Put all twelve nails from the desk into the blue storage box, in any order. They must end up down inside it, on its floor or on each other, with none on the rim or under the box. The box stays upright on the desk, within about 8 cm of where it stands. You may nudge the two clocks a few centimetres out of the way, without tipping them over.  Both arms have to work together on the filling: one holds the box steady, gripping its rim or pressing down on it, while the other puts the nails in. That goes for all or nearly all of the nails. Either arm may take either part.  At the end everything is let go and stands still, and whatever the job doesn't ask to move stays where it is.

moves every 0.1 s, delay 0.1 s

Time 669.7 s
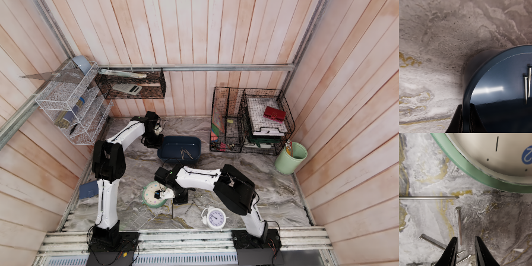C551 R478715322500600501490499600021 L442710391519598511598482495006

R501500494 L499504500
R501499495 L499504500
R502499495 L499504500
R502499495 L499504500
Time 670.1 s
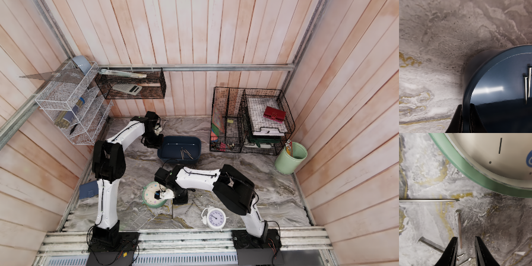C551 R478716322500600501490499599021 L442710392519598511598482495006

R502499496 L499504500
R503499497 L499504500
R503498498 L499504500
R502499499 L499504500
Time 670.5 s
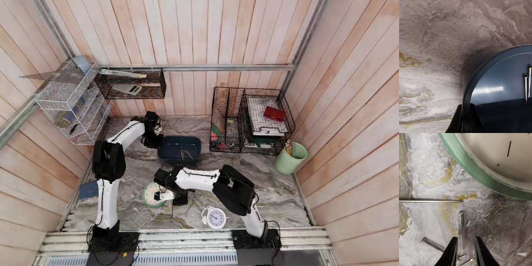C551 R478716321500600501489499599021 L442710392519598511598482495006

R501498499 L499504500
L499504500
L499504500
L499504500
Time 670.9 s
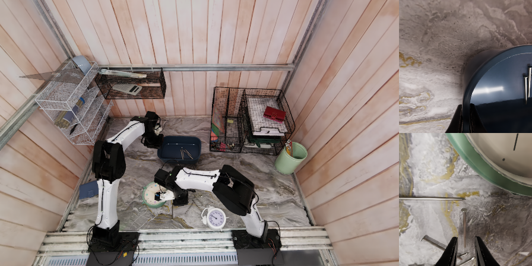C551 R479716320501600500489500599021 L442710392519598511598482495006

L499504500
L499504500
L499504499
L499504500
L499504500
L499504500
L499504500
L499504499
L499504500
L499504500
L499504500
L499504500
R499506500 L499504499
R499512499500498501500 L499504500
R499518499 L499504499
R499521499 L499504499
R498521500 L499504499
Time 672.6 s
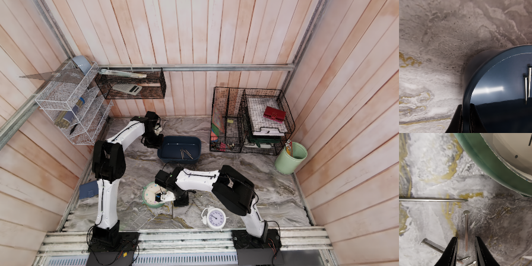C551 R479718320501600500488500599021 L442710392519598511598482495006

R497523501 L499504499
R498525501 L499504499
R499529500 L499504499
R500516500 L499504500
R500504500 L499504500
R500504500500499499480 L499504499
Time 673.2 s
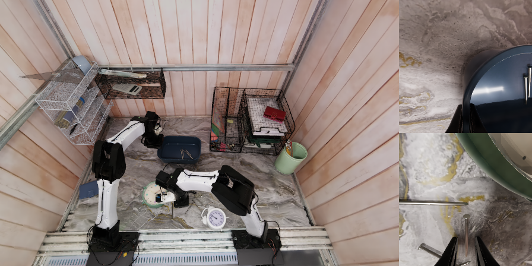C551 R479719320500600501488499599021 L442710392519598511598482495006

R499505500500499499480 L499504499
R498505501500499500493 L499504499
R499505501 L499504499
R499505501 L499504499
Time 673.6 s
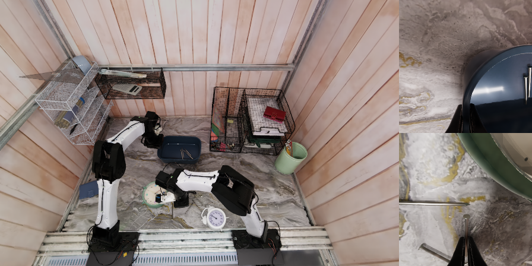C551 R479719320500600501487499599003 L442710392519598511598482495006

R499505501 L499504499
R499496501 L499504499
R500487501 L499504499
R499474504 L499504499
R499463508 L499504499
